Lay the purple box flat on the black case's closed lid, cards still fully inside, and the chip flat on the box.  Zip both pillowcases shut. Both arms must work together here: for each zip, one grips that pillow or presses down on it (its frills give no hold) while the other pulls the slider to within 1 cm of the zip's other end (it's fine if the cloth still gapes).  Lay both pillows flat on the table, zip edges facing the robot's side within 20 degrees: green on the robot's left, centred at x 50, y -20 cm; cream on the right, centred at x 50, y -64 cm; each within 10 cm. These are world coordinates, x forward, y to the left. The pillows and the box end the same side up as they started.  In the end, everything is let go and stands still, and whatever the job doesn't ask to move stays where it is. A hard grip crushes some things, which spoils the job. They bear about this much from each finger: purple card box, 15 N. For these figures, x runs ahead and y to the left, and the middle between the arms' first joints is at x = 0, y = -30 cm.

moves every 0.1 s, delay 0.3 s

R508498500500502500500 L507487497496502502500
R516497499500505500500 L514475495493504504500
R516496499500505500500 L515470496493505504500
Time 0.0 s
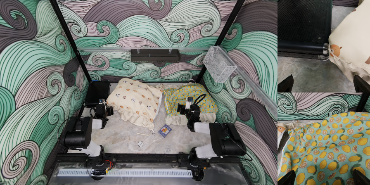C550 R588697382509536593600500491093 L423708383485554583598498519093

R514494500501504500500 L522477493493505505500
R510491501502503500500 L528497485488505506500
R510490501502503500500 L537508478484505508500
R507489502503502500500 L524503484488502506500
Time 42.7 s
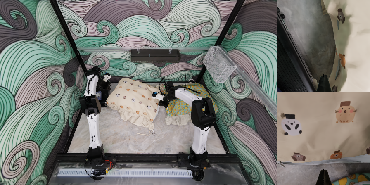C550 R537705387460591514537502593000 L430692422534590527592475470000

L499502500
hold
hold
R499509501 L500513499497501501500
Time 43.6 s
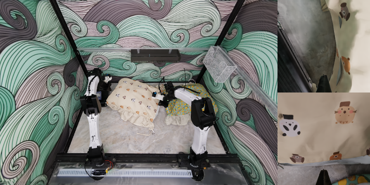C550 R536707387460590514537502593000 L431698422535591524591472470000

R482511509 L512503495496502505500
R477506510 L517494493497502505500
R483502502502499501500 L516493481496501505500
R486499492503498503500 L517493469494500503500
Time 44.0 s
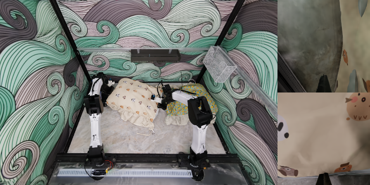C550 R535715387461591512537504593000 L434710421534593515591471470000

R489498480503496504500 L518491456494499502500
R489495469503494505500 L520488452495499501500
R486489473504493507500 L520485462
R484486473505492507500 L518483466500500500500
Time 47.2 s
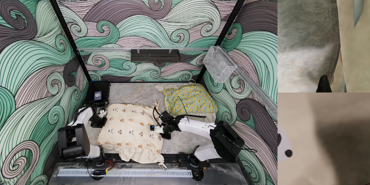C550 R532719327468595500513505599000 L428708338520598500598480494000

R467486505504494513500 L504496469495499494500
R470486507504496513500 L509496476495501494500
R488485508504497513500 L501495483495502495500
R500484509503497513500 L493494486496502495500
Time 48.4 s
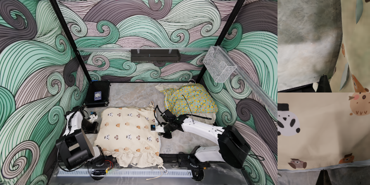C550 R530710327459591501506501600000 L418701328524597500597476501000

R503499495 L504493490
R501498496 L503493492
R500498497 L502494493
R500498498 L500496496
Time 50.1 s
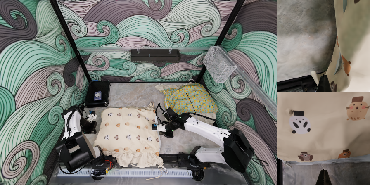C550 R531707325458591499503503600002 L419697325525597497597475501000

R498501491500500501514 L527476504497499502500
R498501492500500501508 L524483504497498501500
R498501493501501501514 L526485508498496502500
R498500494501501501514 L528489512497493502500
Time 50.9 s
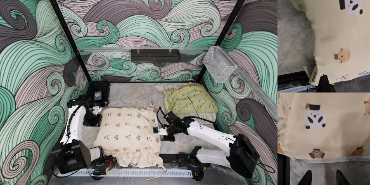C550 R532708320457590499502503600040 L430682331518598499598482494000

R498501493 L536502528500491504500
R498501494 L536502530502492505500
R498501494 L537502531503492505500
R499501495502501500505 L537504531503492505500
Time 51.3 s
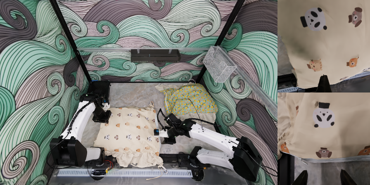C550 R532708316456590498502503600054 L443681336515599497599485494000

R500501495502501500505 L537504531503493504500
R500501496 L537505530502493504500
R500502495 L538507530502494504500
R500502495 L537509529503494505500
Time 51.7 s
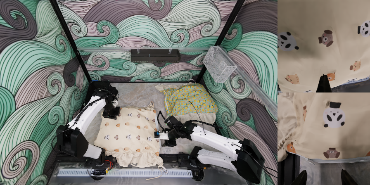C550 R532708313455589497501503600057 L456681343511599497599489495000

R500502496 L533511526503495505500
R500502498 L525509521503495504500
R500502499502502500506 L519511518502496503500
R500502499502502500506 L515512515502496503500
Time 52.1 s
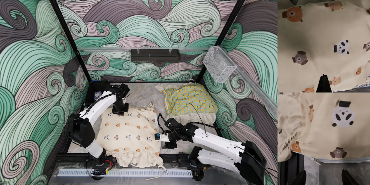C550 R532709310455589497501503600059 L468683350507600498600493497000

R499501500 L514514514502497503500
R498500501 L513514512502497502500
R498500502 L512512512502498502500
R498500502 L511510511502498502500
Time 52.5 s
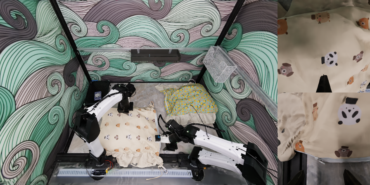C550 R533709308455589497501504600064 L474685354504600499600496499000

R499500502 L511510511502498502500
R499500502 L510510510
R499501502 L509510510
R499501502 L508508509
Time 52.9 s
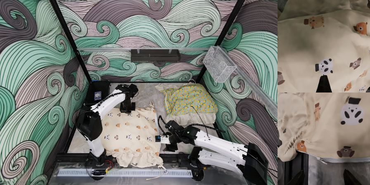C550 R533709308455589497501504600064 L477688355503600500600497499000

R499501502 L506507508
R498500503 L505506506
R498500504 L504505506
R498500504 L503505505
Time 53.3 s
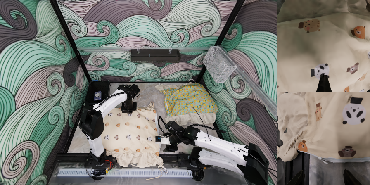C550 R533709307454589497501504600064 L478689356503600500600497500000

R498500504 L503505505
R498500504 L503505504
R499500503 L502503503
R499500502 L501501502
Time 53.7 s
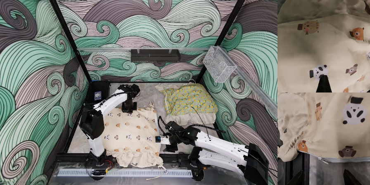C550 R533709307455589498502503600064 L479690357503600500600497500000

hold
hold
hold
hold
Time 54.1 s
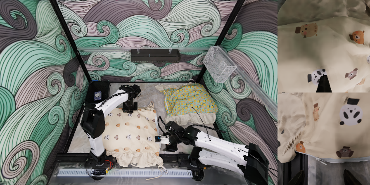C550 R533709308455589500503501600064 L479691358502600501600498501000

R497506499 L500504499
R494511499 L500507499
R493514499 L500509499
R493513501 L499511497
R492509502 L498512496
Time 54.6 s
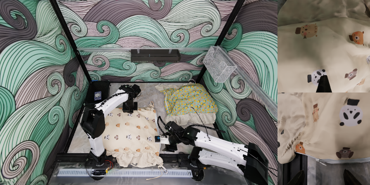C550 R532710308455589500502501600064 L480691358502600502600498501000

R493507503 L498512495
R493507502 L498512495
R495505502 L498510495
R497503501500500501492 L497510496
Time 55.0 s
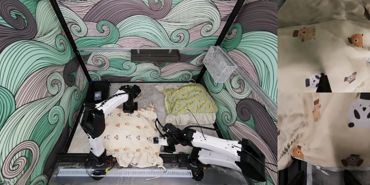C550 R531714307456590499502502600064 L480692359503600503600497501000

R498500502500500501492 L497512496
R499500501500500501484 L497511495
R500500501500500501484 L497510495
R500500500500500501484 L497509495
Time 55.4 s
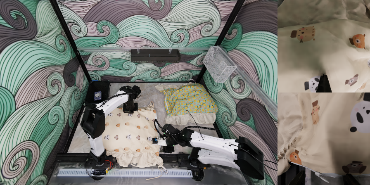C550 R529716307455589499502502600059 L480693359503600502600497501000

R500500500500500501484 L497509495
R500500499500500500484 L497509495
R500499500500500501484 L497508495
R500499500500500501484 L497507495
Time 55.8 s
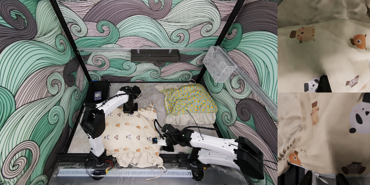C550 R529716307455589499502502600036 L480694359503600502600497501000

R500499500500500501486 L497507495498500502500
R500499500500500500492 L497507495497500502500
R500499500500500500492 L497507495497500502500
R500499500500500500492 L497507495497501502500
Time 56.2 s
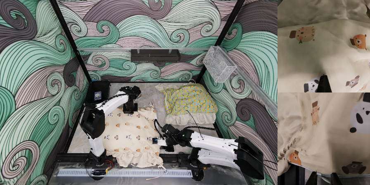C550 R529716307455589499502502600023 L480694359503600503600497501000

L497507495497501502500
L497507495498501502500
L497507495498500502500
L497507495497500502500
R500500501500501500490 L494518491495500504500
R500501502500503500490 L491529487492500505500
R500500517 L491529487492500505500
R499499533 L492528488492500506500
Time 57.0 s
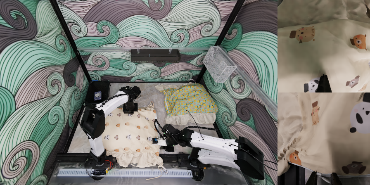C550 R529716307455589500502502600023 L480694359503600503600497501000

R498497546 L492527487491500506500
R498497538 L491526487491500506500
R498497538 L491526487491500506500
R498497540 L491526487491500506500
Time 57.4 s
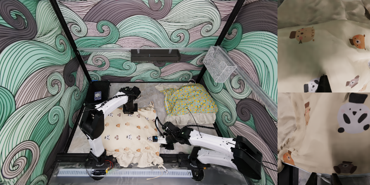C550 R530716312454589499502502600023 L480695359504600505600496501000

R498497548 L491526487490500506500
R498497538 L491526487490500506500
R498497538 L491526487490500506500
R498497541 L491526487490500506500
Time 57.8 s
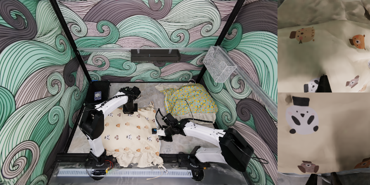C550 R529716324454589500502502600023 L480695359504600505600496501000

R498497548 L491526487490500506500
R498497539 L491526487490500506500
R498498538 L491526487490500507500
R498498541 L491526487490500506500
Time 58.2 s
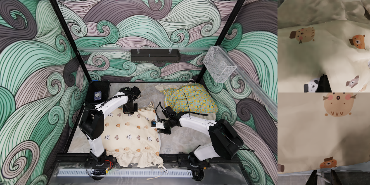C550 R529715336454589500502502600023 L480695359504600505600496501000

R497497549 L491526487490500506500
R498498539 L491526487490500506500
R498498539 L491526487490500506500
R498498540 L491526487490500506500
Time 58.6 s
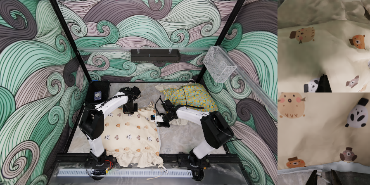C550 R529714348454589500502502600023 L480695359504600505600496501000

R497498549 L491526487490500506500
R498499539 L491526487490500506500
R497499539 L491526487490500506500
R497499537 L491526487490500506500
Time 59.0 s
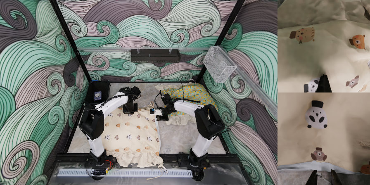C550 R529713360455589500502501600023 L480695359504600505600496501000

R497499539 L491526487490500506500
R497499535 L491526487490500506500
R498500527 L491526487490500506500
R498501517 L493522489491500506500
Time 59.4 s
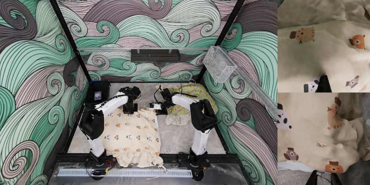C550 R529712372455589500502501600023 L480695359504600505600496501000

R498501511499503501490 L494518489492500505500
R499501510499504501490 L495515490492500504500
R499502510499504501490 L496513491493500504500
R499502509499504501490 L496511492494500503500
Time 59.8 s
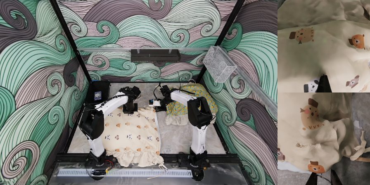C550 R529712378455589499500501600023 L480695359504600506600496501000

R499502509499504501490 L497509493494500503500
R499502508499504501490 L498507494495501502500
R500502507499504501490 L499505494495501502500
R500502505499504501490 L499506493495501502500
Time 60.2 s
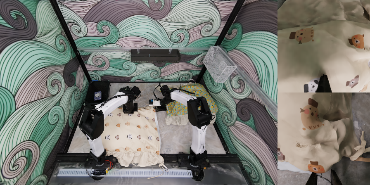C550 R529712378455589499500501600023 L480694360504600507600496501000

R501502504499504500490 L499506492494501501500
R501503503499504500490 L499506491494501501500
R501502503499504500490 L499506491494501501500
R501503502499503500490 L499507490493501501500
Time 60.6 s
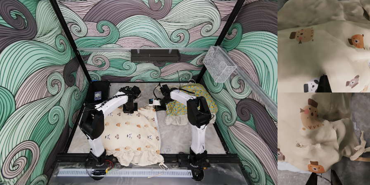C550 R528712379454589499500501600023 L480694360503600508600497501000

R501502501499503499490 L499507489493501501500
R501502501 L499506489493501501500
R501502501 L499506489493501500500
R501502501 L499506489493501500500
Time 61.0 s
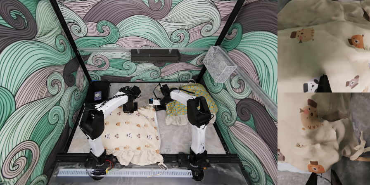C550 R528712380454589499502502600023 L480694361502600509600498502000

R502502501 L499506489494501500500
R501501501 L500506489494501500500
R501501501 L499506489494501500500
R502501501 L499506489494501500500
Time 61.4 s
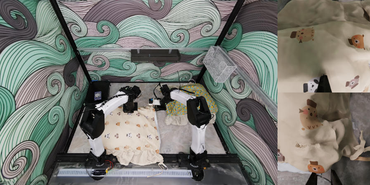C550 R528712380454589499502502600023 L480694361502600509600498502000

R502501501 L500506488494501500500
L500506488494501500500
L499506488494501500500
R500500500500500500524 L500501494494501500506
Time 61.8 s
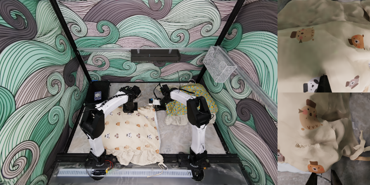C550 R528712380454589499503503600023 L480694361502600509600498502000

R500500500500500500524 L500496499493501500500
R508485498502495499517 L499481499494501500500
R513467490502489500500 L499468498496501500500
R517466503502495499500 L505471505501505496500
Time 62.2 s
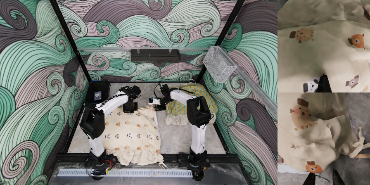C550 R529713382454589501511504599037 L480694361502600507600498502000

R519471515503503497500 L511479515506509492500
R511480506502500497500 L509490515506508493500
R508489507500503496500 L513495521509510492500
R510496511498506496500 L517496528512512489500
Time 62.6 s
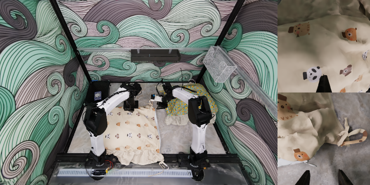C550 R534708387456590506520503598046 L482689360503600500600497499000

R507498506499502497500 L515495527512510490500
R509499511499504497495 L516497529512511489500
R511498515500507496495 L518499530513512489500
R506498512500503497492 L515498527512509491500
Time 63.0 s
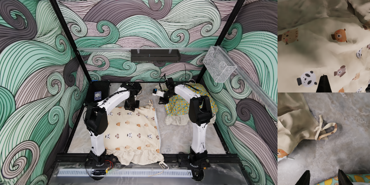C550 R539704396460590516537500593046 L485690362509600501599491490000

R508497515501505497492 L516500528513510490500
R510497519502507497492 L518500531515512488500
R506497514502503498492 L515498527513509490500
R507497518503505498492 L517499530515510489500
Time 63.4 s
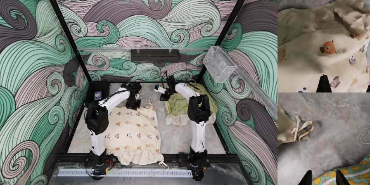C550 R544704404466591522553499585037 L489692366516599504597485480000

R508497522503507498492 L520498532516511488500
R504496517503503498492 L516496528515509490500
R507496521504505499492 L517497531516510489500
R509496522504507499492 L519498532517511489500
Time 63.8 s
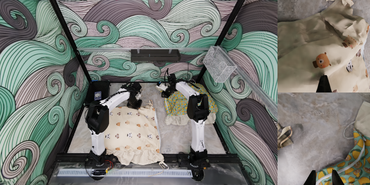C550 R549704412471591529568498573026 L492696370524597507593479470000

R504496517504503498493 L516497529515509490500
R506496522504505499494 L517498531516510490500
R507496524504507499495 L518500531517511489500
R503496519504503499500 L515498528515509491500
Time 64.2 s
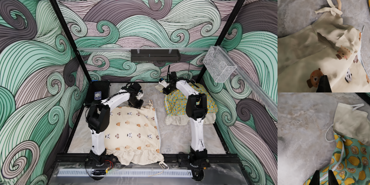C550 R553703421476590538581497559014 L497698375533594511588474460000

R506497521504505499495 L516499529516509491500
R508497524505507499495 L517501531518510491500
R503496520505502499500 L514497526516508491500
R506499522505504499500 L516497528517509490500
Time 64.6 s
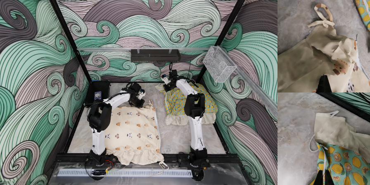C550 R558703430481587545590497543003 L501701379542590515581470450000

R506500522505505500500 L518495528518510490500
R503499521505503499506 L517493527517508491500
R502503517505502499500 L515491526516507491500
R501504514504500498500 L513488524515506492500
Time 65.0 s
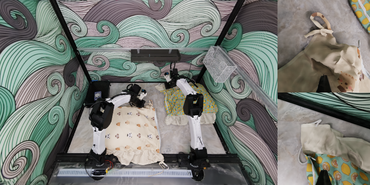C550 R562703438486584552596499527000 L504705383548586518575470441000

R499504514505499498500 L512488524515506492500
R499502514505498497500 L511487523515505492500
R498502510504496496500 L509486522514504493500
R495498507503493495500 L507485520512503494500
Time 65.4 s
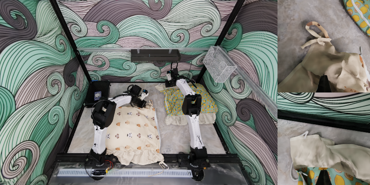C550 R565705445490581558599503513000 L508708386553582520570471434000

R494498505503492495500 L507485519512502494500
R494498505503492495500 L507485519512502494500
R495500505503493495500 L508485520513503494500
R496502506502493495500 L508486520513503493500
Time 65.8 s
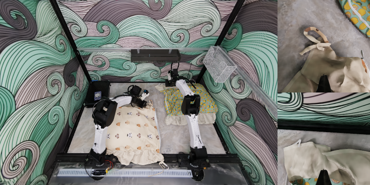C550 R567706449493579561600506505000 L509709388556580521566472431000

R496503505502492494500 L507486520512503494500
R494500502502491493500 L506485518511502494500
R493499498501490493500 L504484517510501495500
R491499497500489493500 L504484516510501496500
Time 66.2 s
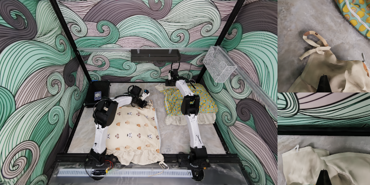C550 R568707451494577563600508500000 L511710389559578522564472428000

R491499496500488492500 L503484515509500496500
R491498496500488492500 L503484515509500496500
R491498496500488492500 L503483515509500496500
R492498496500488492500 L503484514508500496500
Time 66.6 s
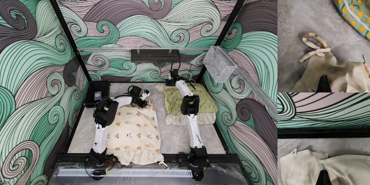C550 R569707452495577564600509498000 L511710390560577523563473427000

R494497497500489493500 L503486511507500497500
R495495498500490494500 L502489508505500497500
R495493498501492495500 L502491504504500498500
R496493499501494496500 L501493502
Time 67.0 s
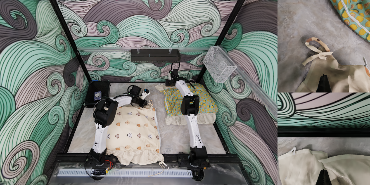C550 R569709452495577563600507500000 L511709392561575526563474426000

R496494499501496498500 L500495500
R496494499 L500496499
R497494499 L499497498
R498494499 L499497498
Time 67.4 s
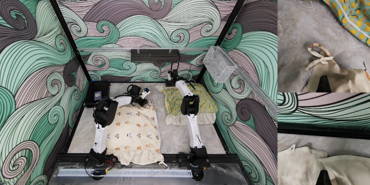C550 R569709452495577563600502506000 L512707394563573529562476425000

R499494500 L500496499
R500493500 L500495500
R500494501 L501495501
R500496500 L501497500
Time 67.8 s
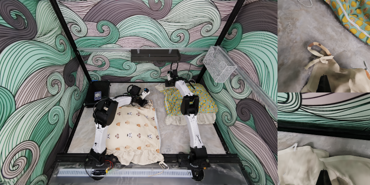C550 R568709451494578563600501508000 L512708394562573528562476425000

hold
hold
hold
R500502500
